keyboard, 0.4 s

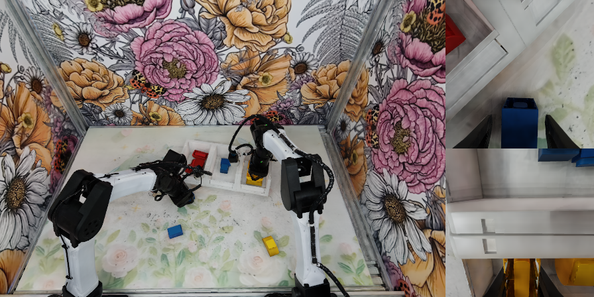R 124 835 586, -12 99 2, 19 0 98, 31. L -135 860 511, 33 91 24, 58 0 -82, 57. Camera 885, 0 76 65, 100 0 0

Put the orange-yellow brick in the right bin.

R> r2 z28 L> x42
